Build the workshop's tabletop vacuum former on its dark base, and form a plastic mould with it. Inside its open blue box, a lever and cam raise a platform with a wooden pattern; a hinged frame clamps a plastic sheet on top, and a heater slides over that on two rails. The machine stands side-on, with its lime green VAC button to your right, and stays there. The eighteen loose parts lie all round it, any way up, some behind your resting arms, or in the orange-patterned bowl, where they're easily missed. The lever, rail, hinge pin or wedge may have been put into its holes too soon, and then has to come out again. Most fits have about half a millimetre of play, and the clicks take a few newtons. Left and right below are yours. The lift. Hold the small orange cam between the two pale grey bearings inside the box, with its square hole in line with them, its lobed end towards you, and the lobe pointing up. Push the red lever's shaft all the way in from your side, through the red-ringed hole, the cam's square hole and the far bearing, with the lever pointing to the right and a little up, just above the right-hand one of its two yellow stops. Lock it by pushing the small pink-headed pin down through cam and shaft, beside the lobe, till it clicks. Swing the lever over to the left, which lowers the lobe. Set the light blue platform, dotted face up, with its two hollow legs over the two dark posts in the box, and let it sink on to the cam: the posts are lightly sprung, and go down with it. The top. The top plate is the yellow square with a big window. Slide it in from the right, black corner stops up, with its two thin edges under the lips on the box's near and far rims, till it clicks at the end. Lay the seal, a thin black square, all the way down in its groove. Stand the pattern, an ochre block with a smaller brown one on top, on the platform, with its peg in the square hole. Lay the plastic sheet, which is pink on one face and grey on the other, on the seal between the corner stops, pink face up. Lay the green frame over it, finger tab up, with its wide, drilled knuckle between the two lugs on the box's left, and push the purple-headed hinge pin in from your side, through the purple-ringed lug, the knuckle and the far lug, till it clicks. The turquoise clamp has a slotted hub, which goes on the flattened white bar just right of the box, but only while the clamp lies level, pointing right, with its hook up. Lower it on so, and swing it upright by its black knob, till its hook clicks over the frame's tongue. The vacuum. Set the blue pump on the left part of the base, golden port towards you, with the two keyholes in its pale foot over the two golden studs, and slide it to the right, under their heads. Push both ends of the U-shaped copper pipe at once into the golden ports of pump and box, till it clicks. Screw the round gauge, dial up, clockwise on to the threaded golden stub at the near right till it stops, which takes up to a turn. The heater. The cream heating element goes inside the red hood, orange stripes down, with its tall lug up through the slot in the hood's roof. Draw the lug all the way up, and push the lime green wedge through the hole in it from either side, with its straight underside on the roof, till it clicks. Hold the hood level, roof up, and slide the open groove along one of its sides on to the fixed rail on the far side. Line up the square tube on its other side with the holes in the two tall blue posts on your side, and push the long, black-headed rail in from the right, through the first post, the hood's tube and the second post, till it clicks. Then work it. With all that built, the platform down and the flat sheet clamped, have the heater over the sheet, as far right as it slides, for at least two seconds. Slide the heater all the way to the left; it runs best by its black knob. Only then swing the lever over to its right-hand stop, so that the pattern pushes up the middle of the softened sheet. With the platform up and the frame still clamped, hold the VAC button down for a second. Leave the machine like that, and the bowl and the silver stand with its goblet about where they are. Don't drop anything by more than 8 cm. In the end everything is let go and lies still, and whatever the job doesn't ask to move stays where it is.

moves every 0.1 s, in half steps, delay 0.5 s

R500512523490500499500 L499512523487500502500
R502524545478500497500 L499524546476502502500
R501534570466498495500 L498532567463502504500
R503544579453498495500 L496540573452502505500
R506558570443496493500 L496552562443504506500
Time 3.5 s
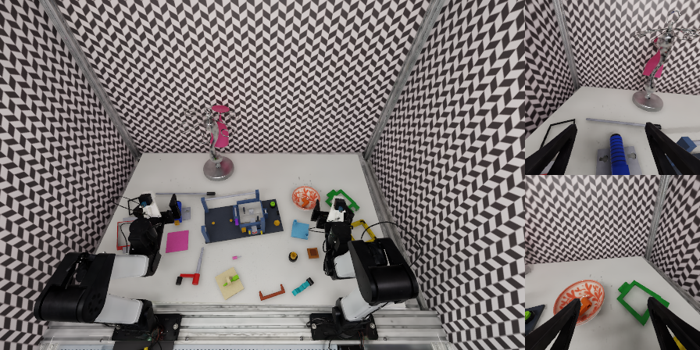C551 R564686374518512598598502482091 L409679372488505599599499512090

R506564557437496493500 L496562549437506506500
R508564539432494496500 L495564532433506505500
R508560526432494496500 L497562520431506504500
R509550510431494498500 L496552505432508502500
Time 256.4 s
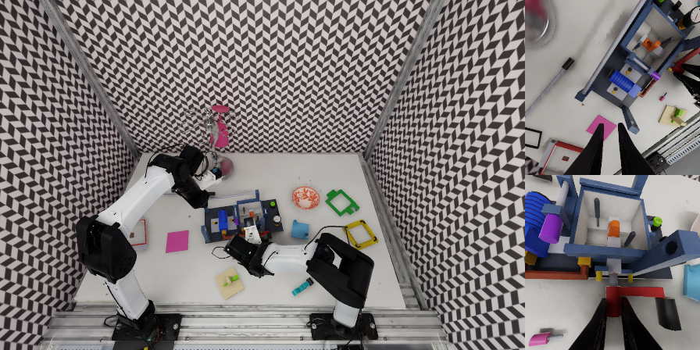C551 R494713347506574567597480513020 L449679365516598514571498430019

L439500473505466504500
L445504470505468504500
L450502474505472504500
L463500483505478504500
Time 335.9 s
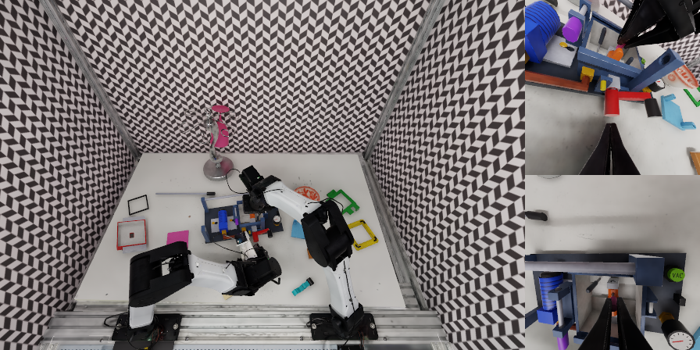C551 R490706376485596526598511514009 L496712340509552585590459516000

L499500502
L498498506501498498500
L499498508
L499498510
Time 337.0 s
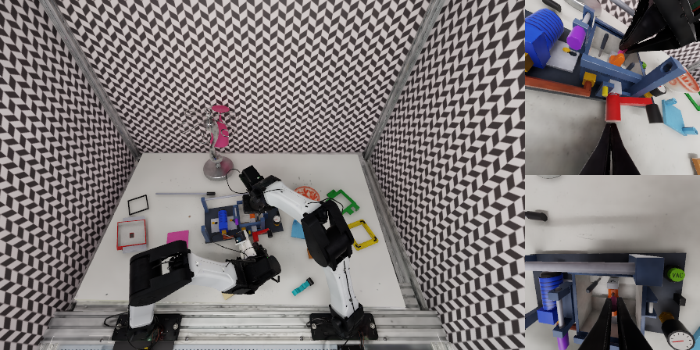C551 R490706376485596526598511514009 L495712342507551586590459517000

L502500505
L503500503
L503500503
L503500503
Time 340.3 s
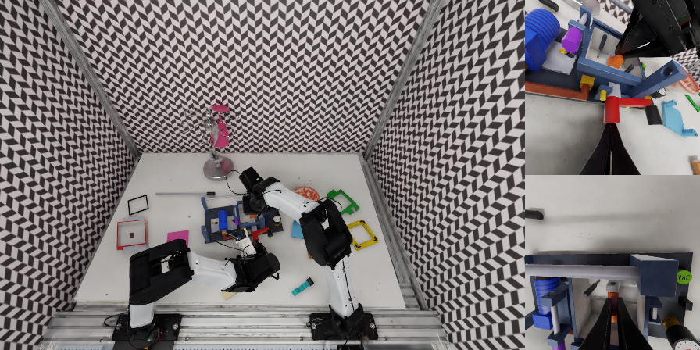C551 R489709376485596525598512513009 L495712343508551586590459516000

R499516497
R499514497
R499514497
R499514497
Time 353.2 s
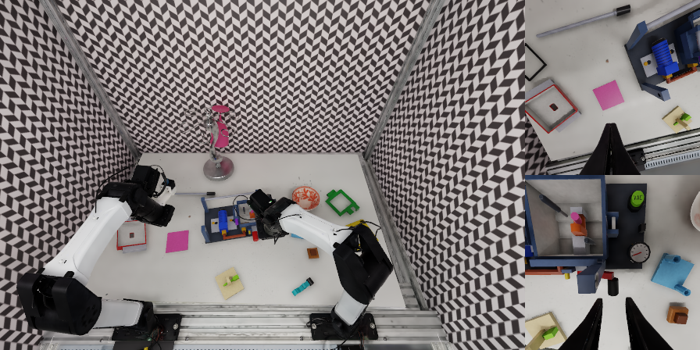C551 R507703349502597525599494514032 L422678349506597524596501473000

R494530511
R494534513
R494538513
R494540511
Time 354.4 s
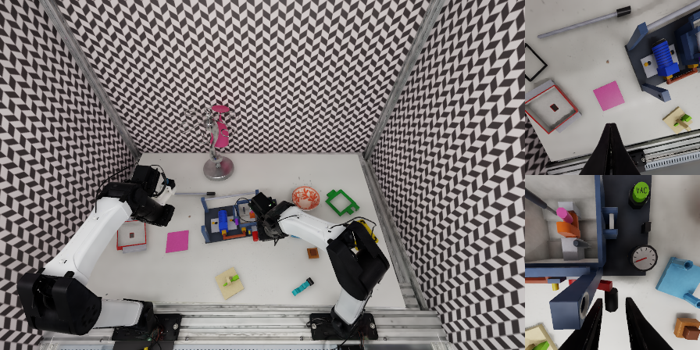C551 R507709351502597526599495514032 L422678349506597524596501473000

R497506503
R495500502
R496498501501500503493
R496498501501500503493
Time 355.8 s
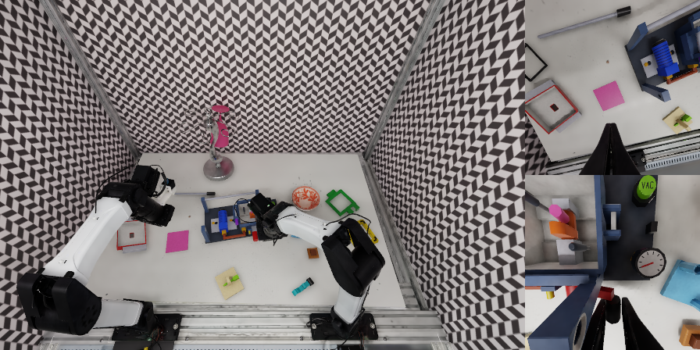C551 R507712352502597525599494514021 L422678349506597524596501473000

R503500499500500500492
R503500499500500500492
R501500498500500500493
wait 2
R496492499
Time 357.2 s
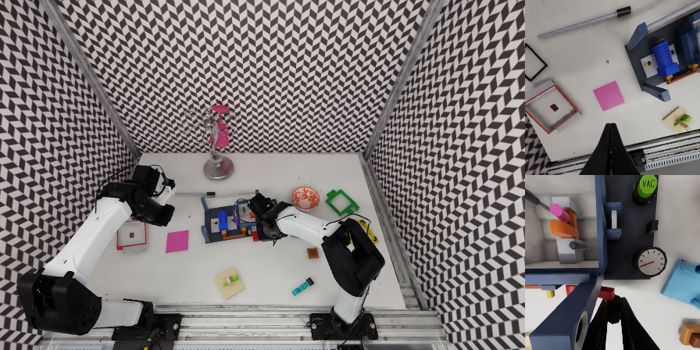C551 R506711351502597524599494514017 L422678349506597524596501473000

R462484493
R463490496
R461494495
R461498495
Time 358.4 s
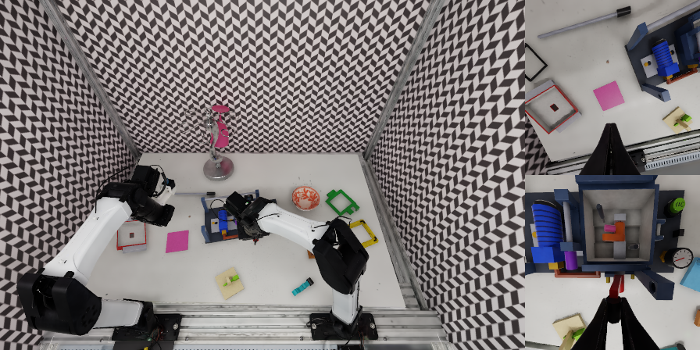C551 R490703349500597525599496515017 L422678349506597524596501473000

R484506499
R485506499
R487504500
R490504499
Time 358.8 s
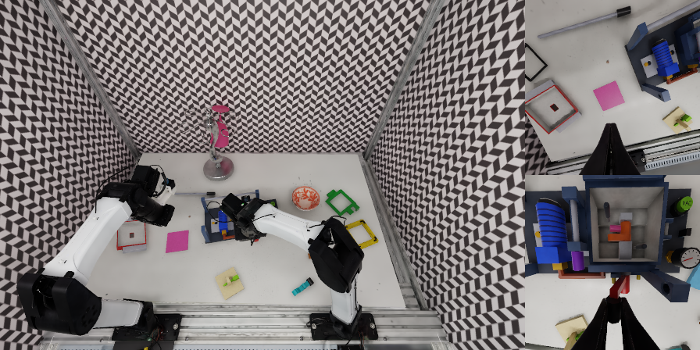C551 R488704348501597525599495514017 L422678349506597524596501473000

R490504499
R490504499
R490504499
R492502499
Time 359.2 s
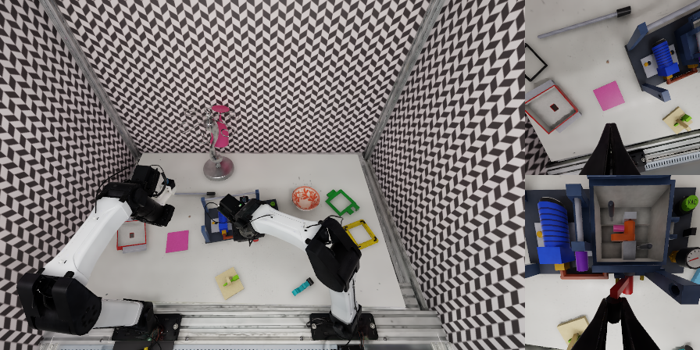C551 R487704348501597525599495514017 L422678349506597524596501473000

R496500501
hold
R496500501
R496500501
hold
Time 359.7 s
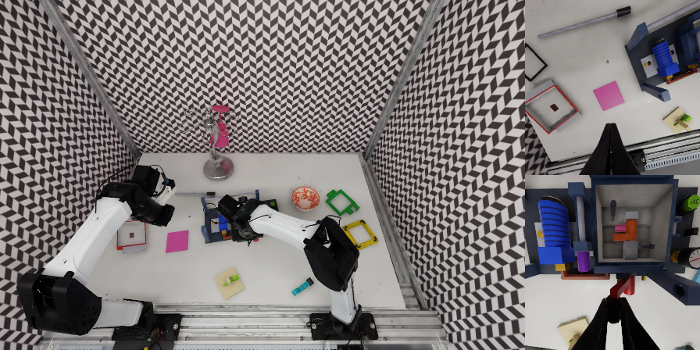C551 R486704348502597525599494514017 L422678349506597524596501473000

hold
hold
hold
hold
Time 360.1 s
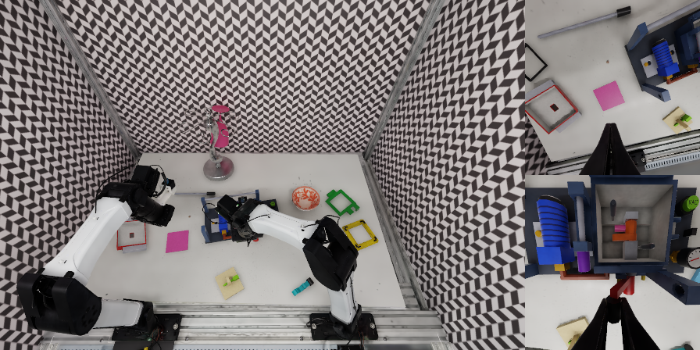C551 R486704348503597525599493514017 L422678349506597524596501473000

hold
R499502502
R502502501502500501490
R502502501502500501514
R502502501502500501512
R502502501502498501509
R508504501
R511504499499496496500
R511504499499496496500
R510484495499496496500
R510466489
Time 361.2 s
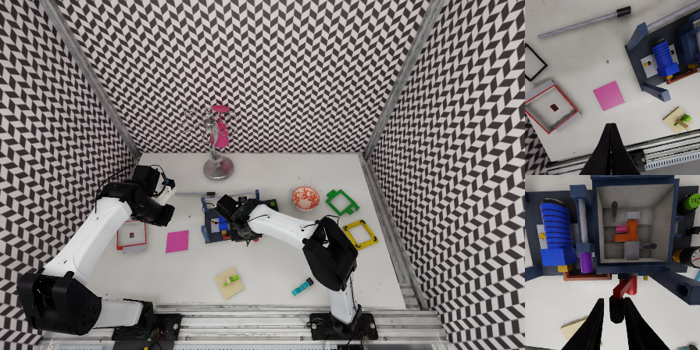C551 R485704348501597525599495512028 L422678349506597524596501473000

R532448494499502496500
R550430502501506498500
R573428514504510501500
R590432522504514501500
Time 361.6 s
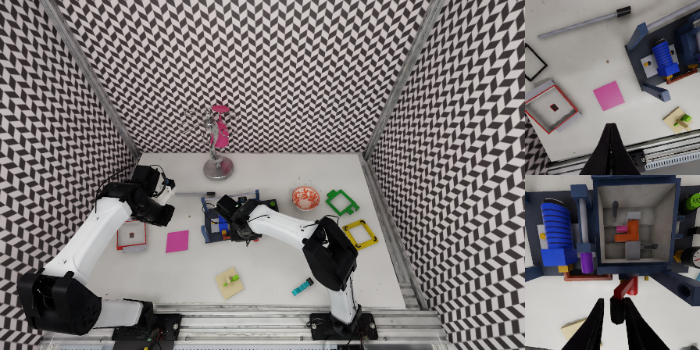C551 R485705348501597525599495513028 L422678349506597524596501473000

R597450520502516501500
R600472509499514497500
R599484502497514497500
R597484500497512497500
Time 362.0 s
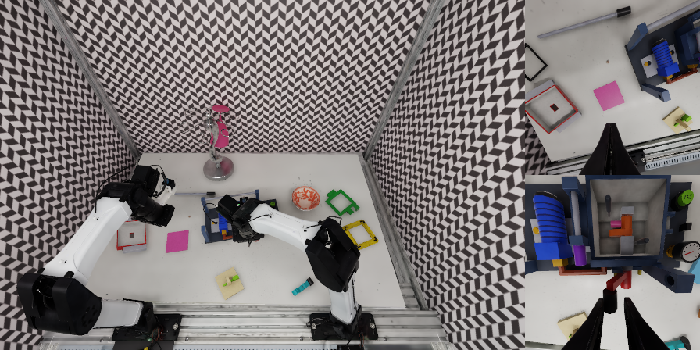C551 R488702347504597524599493512028 L422678349506597524596501473000

R596482499498514499500
R595486494500514500500
R594490492500514500500
R591498489499514502500
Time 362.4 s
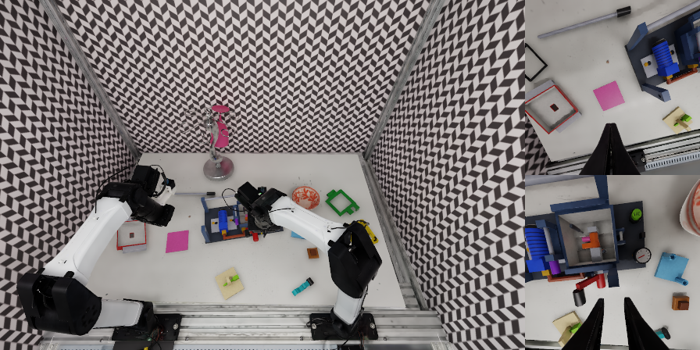C551 R503695352505597525600495502028 L422678349506597524596501473000

R586502489501514503500
R580506487503512503500
R551500492503506503500
R540504495505506504500
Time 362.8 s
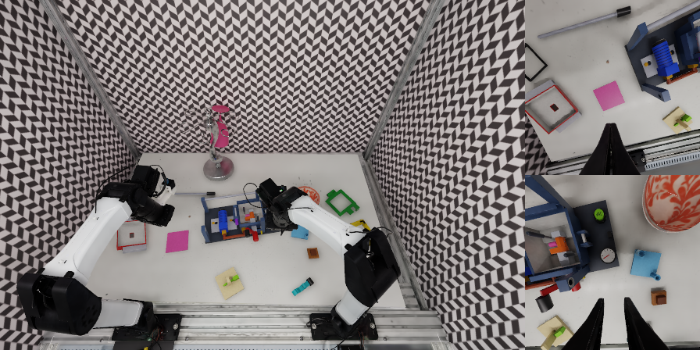C551 R518695352508597523599493493028 L422678349506597524596501473000

R533510496505504504500
R535518491503506503500
R534512495504506501500
R522504499506504502500
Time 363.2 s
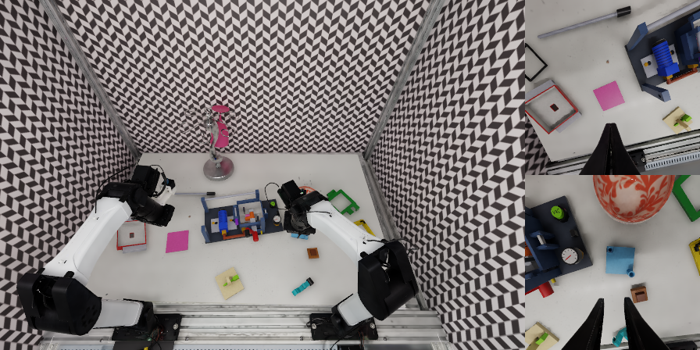C551 R533698350511597520598493483028 L422678349506597524596501473000

R513502505508502503500
R508502507506500502500
R506504508505500504500
R506506508
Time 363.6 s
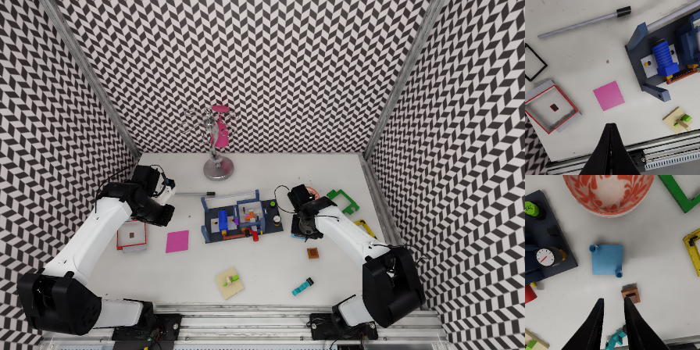C551 R539701348511597519598493479028 L422678349506597524596501473000

R506510506
R504512506
R504508506
R502504505
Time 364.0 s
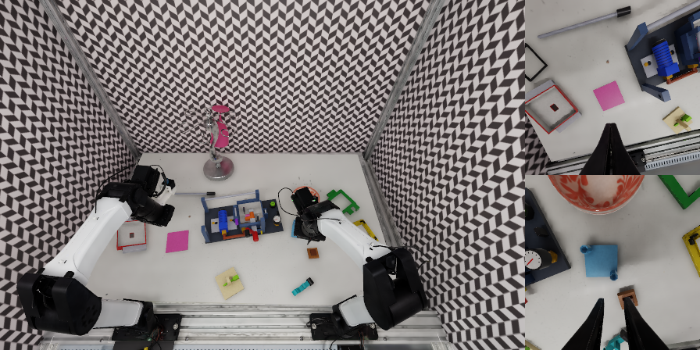C551 R541704348511597520597493478028 L422678349506597524596501473000

R503502503
hold
hold
R504502499
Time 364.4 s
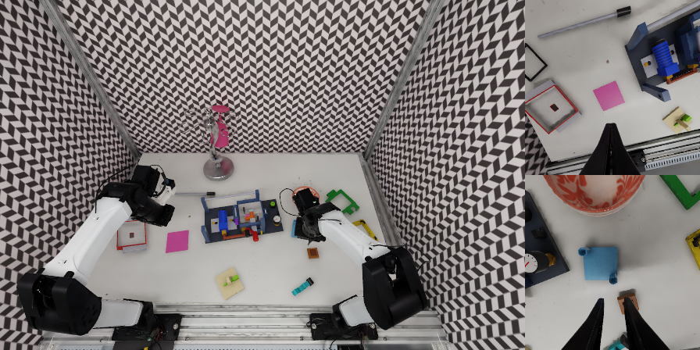C551 R542705349510597522597495478028 L422678349506597524596501473000

R504502499
hold
hold
hold
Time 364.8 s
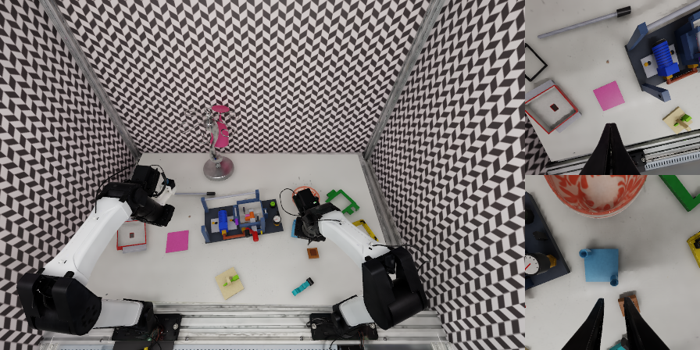C551 R542706349510597523597495478028 L422678349506597524596501473000

hold
R501506503
R500510506500502500500
R501520509
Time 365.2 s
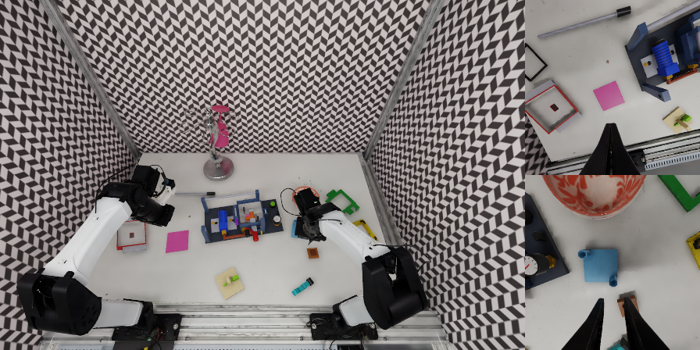C551 R542706349510597522597495478028 L422678349506597524596501473000

R500526513
R502530513
R499530516
R497518514
R497514516
R497512516
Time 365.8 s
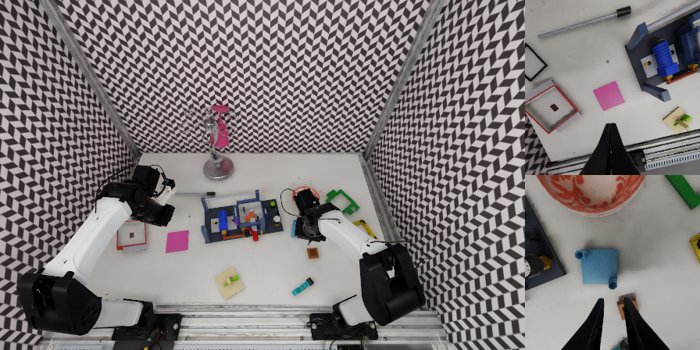C551 R542708349510597521597495478028 L422678349506597524596501473000

R499516515
R499514510
R499510510
R497508509
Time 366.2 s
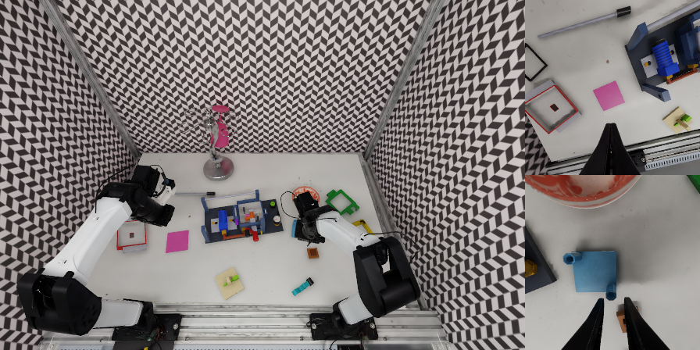C551 R543713350511597520597494477028 L422678349506597524596501473000

R499510510
R499514510
R499510508
R498504506
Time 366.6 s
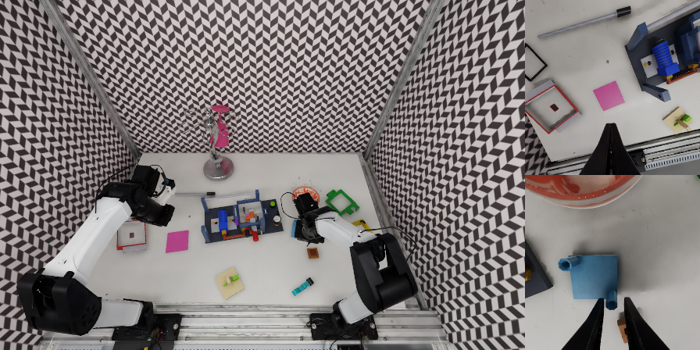C551 R543716351510597521597495477028 L422678349506597524596501473000

R498498506
R499498504
R499498504
hold
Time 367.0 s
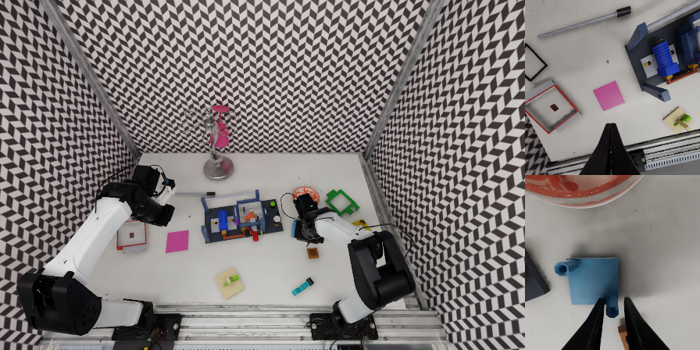C551 R543718352510597521597495477028 L422678349506597524596501473000

hold
hold
R499500502500500500494
R499500502500500500494
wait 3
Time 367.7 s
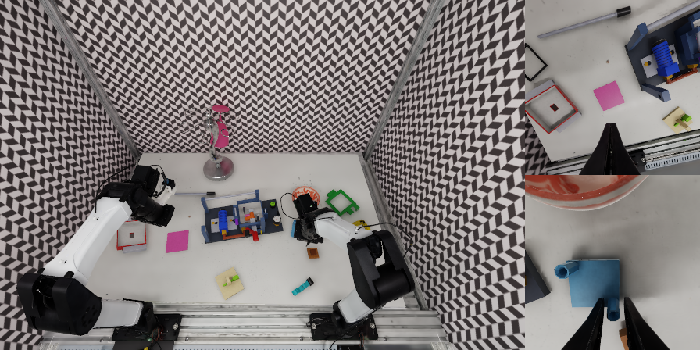C551 R543718353510597522597495477028 L422678349506597524596501473000

hold
R499500502500500500493
R500500500500500500493
hold
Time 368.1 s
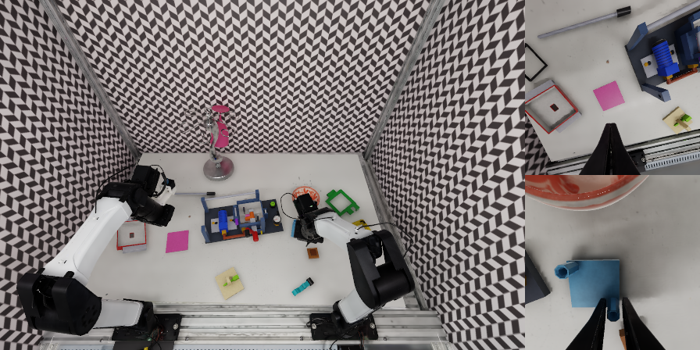C551 R543718353510597522597495477023 L422678349506597524596501473000

hold
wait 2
R500500500499500497495
R500498500501500498495
hold
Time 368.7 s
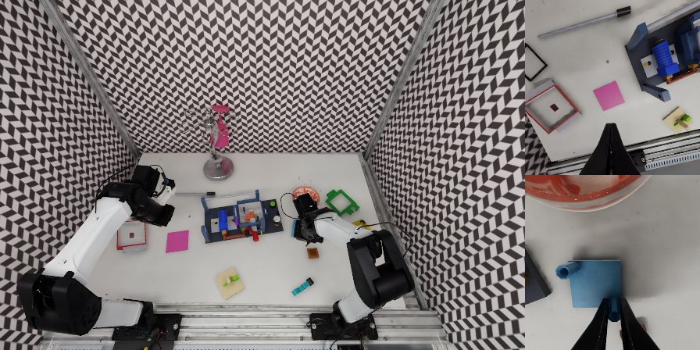C551 R543718353510597522597496477017 L422678349506597524596501473000

hold
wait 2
R503500499498500499492
R503500499500500500492
R503500499500500500493
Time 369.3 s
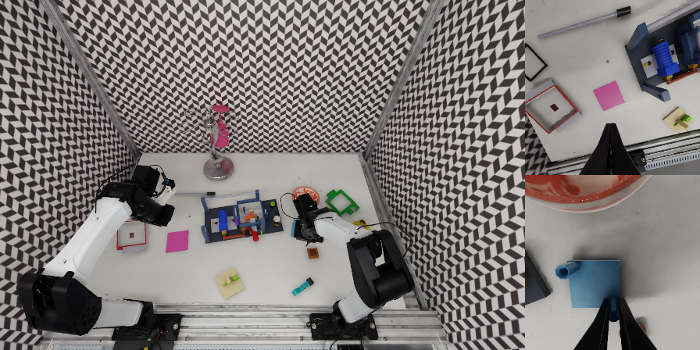C551 R543718353510597522597495477014 L422678349506597524596501473000

hold
hold
R501482498
R501464498
R500448500
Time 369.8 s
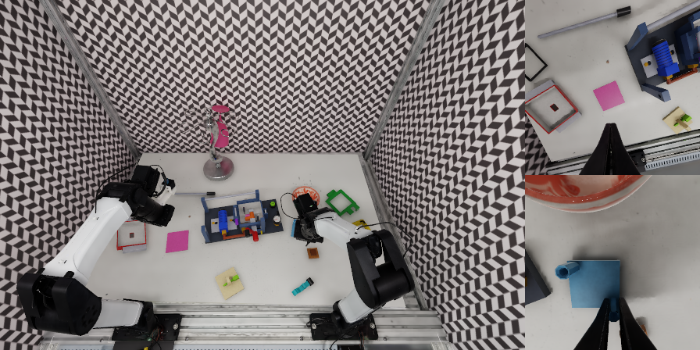C551 R543718353510597522597495477014 L422678349506597524596501473000

R499434504
R497442508
R499460504
R500478500
R499484502
R498482506
R497482508506500502490
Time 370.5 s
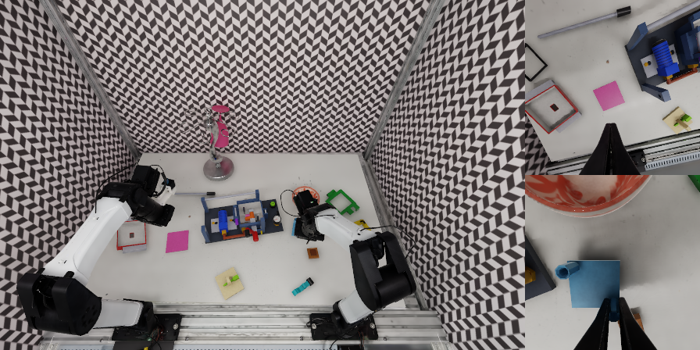C551 R543713352511597520597494477014 L422678349506597524596501473000

R497482509506500502490
R497486509
R497492508
R499496502
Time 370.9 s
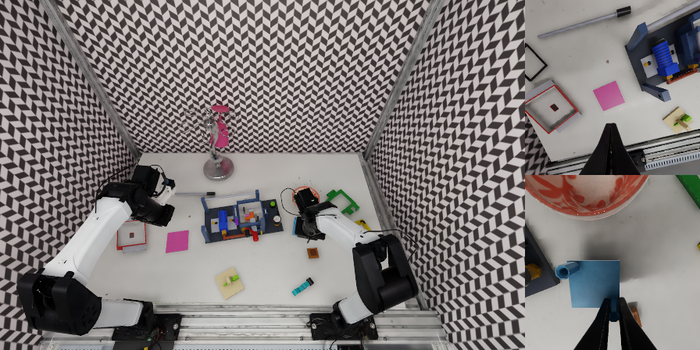C551 R543712352511598519597493477014 L422678349506597524596501473000

hold
hold
hold
hold
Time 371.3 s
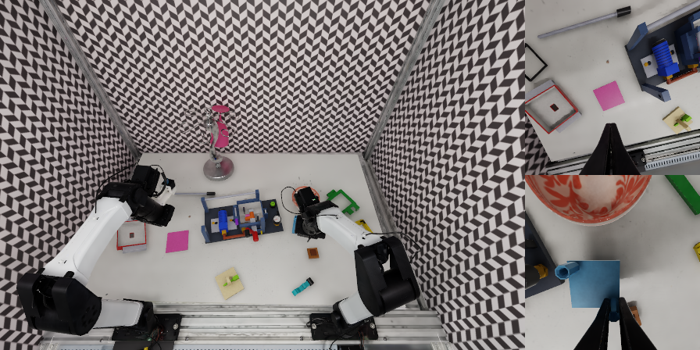C551 R543710353510597521597495477014 L422678349506597524596501473000

hold
R499476502 L516502520506494487540
R499452504 L534504541512486477540
R485430514506502508490 L545504560517480468540
R473424518507506515490 L553504569520476460540
R473446510503506516490 L546506562516480465535
R457474519504508525490 L551504566515480461516
R443494529507510534490 L556498572517480455500
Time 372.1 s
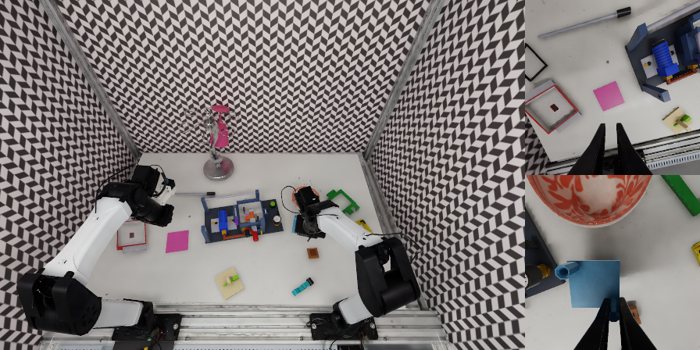C551 R543708353510597521597495477014 L422678350507597525597500474027

R428502543512512544490 L563496576517478449500
R416502560517512550490 L566492578519480445500
R410502566517510555490 L568484578518480443500
R406506565517508556490 L569478576518482443500
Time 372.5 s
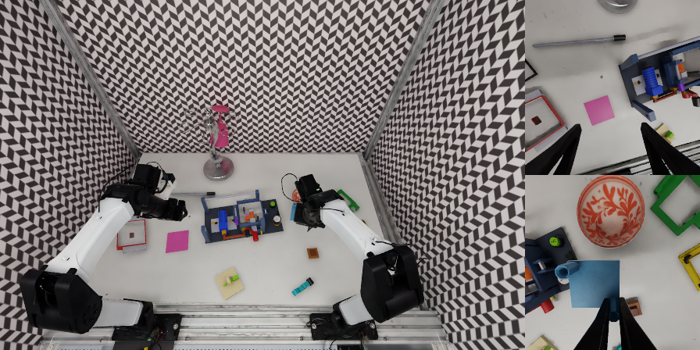C551 R540695358505596528597502476014 L427678357517592534598488484080

R405502562515506556490 L568472572516486440500
R406498559514504558490 L570470566517490438500
R405494554514500558490 L570466560515494438500
R407490550513498560490 L570460556513496437500
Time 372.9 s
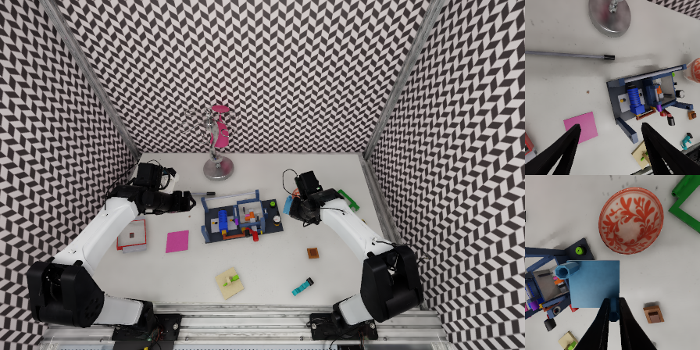C551 R532692364491593535594520471014 L433679365531585543595469494080

R409482545513496560490 L569454551511500436500
R408476540513492560490 L569450545511502436500
R411470533513490560490 L569450534509508436500
R410468528513486560490 L567448525509512437500
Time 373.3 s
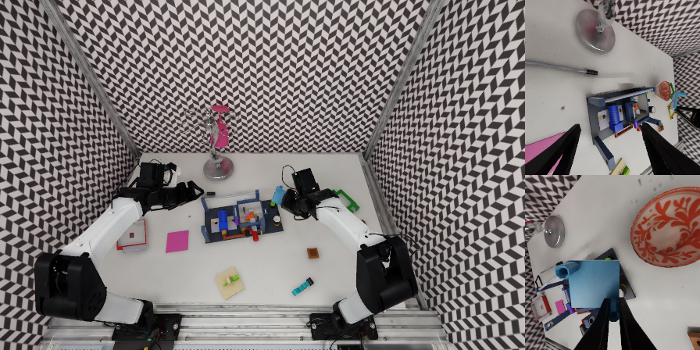C551 R521690373471585543584544470014 L440677374546572552584446500080

R413464519512482559490 L564444516507516437500
R417462514512478559490 L563442509506520439500
R420456504510476556490 L558442497504526440500
R423454497510472556490 L557442488503530442500
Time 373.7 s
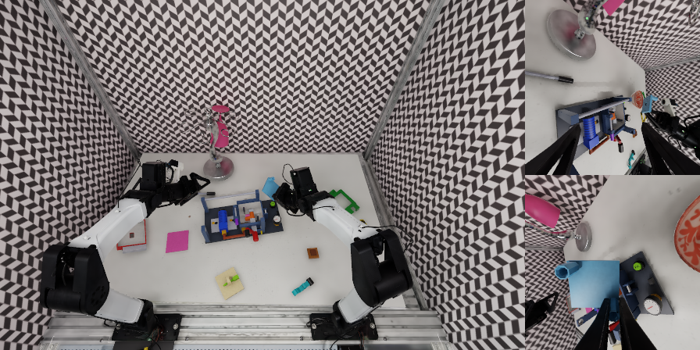C551 R511686380451572549570566473014 L447673380562555556566425501080

R427452486511468554490 L554446472500536445500
R432452477512464553490 L551446462500538449500
R440456467511462548490 L548452453498542455500
R448462461511464542490 L542460451500542464500
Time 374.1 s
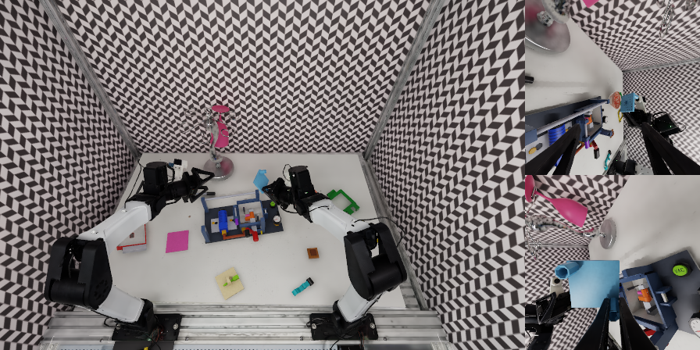C551 R501680384432554550552583480014 L454668382576535554542409500080

R457468460509466535490 L537468453500538470500
R465478461507470528490 L535476465503528480500
R472486465507474522490 L533484477505520487500
R477494467507476517490 L532488488506514494500
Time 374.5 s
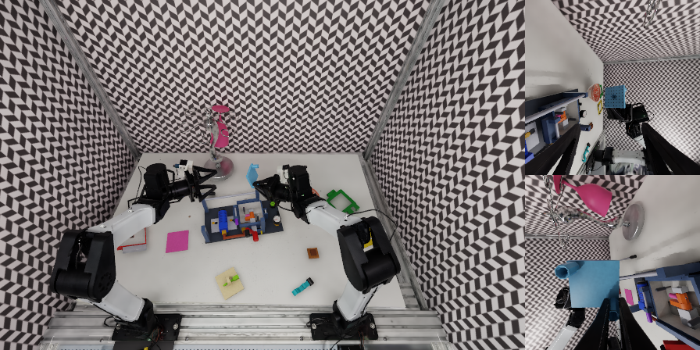C551 R492672383417534544532594488014 L460663380588516544518402500080

R479500468506478515490 L527494495506510496500
R481504470504478512490 L525496500505508498500
R483508469502480511490 L526494505506506496500
R483510471501482509490 L523492506508504496500
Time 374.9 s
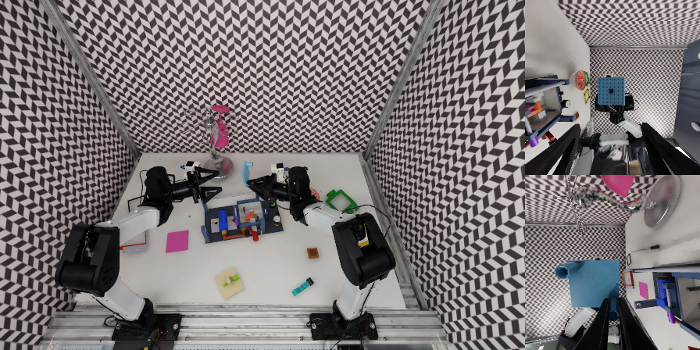C551 R487665380408519534518598495014 L465659375595504531504400501080

R485514476502484507490 L518488508510502497500
R488516479501488504490 L512484508511502498500
R491520484501490504490 L508484509511500498500
R491522484499492502490 L508484509511500498500
